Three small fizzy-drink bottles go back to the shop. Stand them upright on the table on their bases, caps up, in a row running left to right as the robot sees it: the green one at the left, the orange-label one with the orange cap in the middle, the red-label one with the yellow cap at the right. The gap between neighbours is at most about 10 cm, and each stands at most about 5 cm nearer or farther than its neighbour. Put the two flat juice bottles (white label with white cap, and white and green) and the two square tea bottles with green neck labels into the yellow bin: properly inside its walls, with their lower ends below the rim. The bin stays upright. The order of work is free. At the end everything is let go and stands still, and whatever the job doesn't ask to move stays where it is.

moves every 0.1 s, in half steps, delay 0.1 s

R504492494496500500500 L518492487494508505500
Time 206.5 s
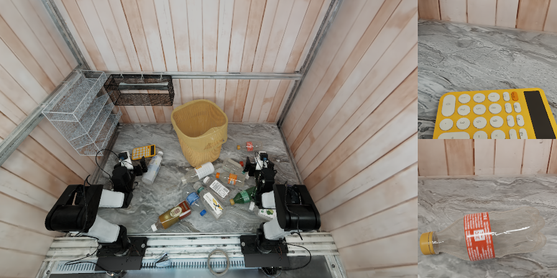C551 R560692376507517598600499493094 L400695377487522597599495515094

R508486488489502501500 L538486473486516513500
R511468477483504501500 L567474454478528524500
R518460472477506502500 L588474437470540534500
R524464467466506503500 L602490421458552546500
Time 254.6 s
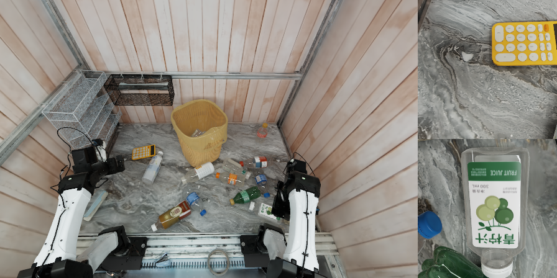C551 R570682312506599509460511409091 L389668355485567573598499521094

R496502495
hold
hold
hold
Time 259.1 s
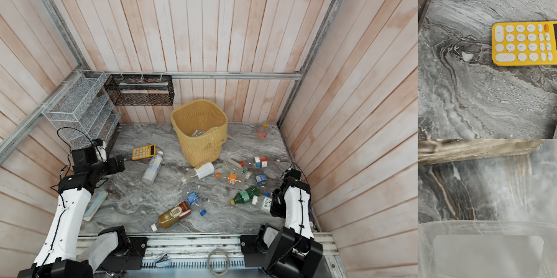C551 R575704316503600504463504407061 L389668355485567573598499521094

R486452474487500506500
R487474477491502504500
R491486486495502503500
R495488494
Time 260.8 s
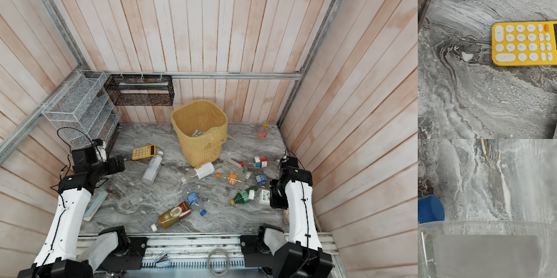C551 R567687322502600510485510402061 L389668355485567573598499521094

R414408604531432501500
R415408606532442503500
R414406608533446505500
R414404613536452505500
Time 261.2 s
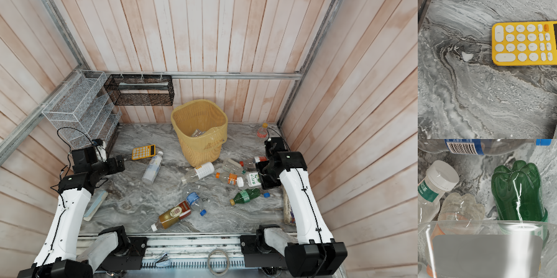C551 R554672336497597525517525405061 L389668355485567573598499521094

R412402618538456506500
R409402622539458508500
R406400625539462508500
R405400628539464508500
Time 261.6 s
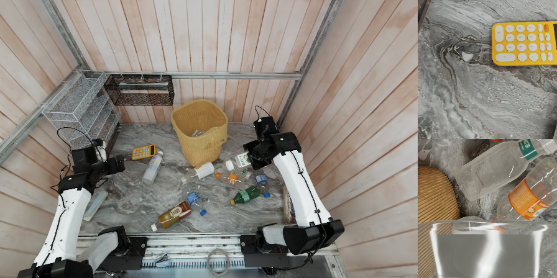C551 R539654354485590541538544418061 L389668355485567573598499521094

R403400629542466509500
R401402630542468509500
R400404630544468508500
R394416637547468507500
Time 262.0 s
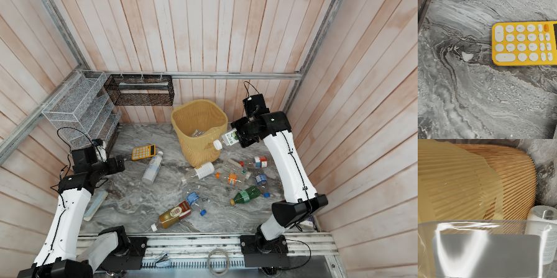C551 R526639370475582552546557432061 L389668355485567573598499521094

R391428641550466503500
R387452645557462494500
R384464653566458485500
R389492640568450466500
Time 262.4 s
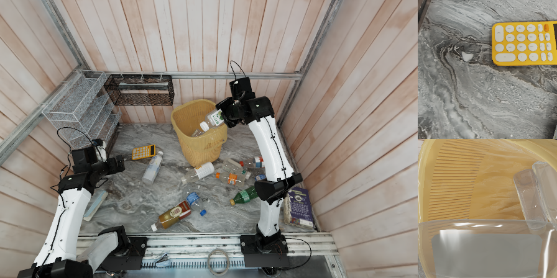C551 R510627390464568564553571454061 L389668355485567573598499521094

R398502631575446452500
R411526608575438434500
R420540590575432419500
R428572573562428411500
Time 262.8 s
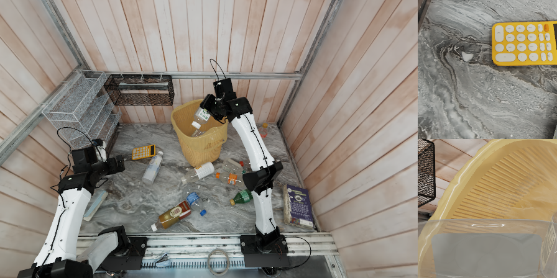C551 R494632406457559569574566489061 L389668355485567573598499521094

R431604565552428408500
R440624552535438418500
R451624542523450432500
R462602533517464450500
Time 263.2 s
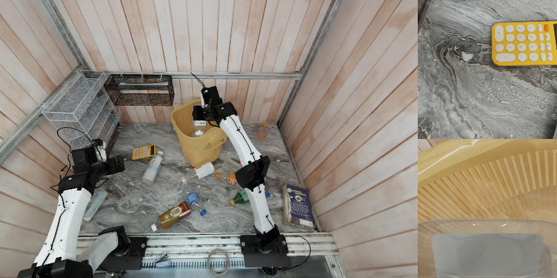C551 R484650413459565564591525533061 L389668355485567573598499521094

R470590530511472462500
R473578528507480472500
R475576527505486478500
R478562524506490484500
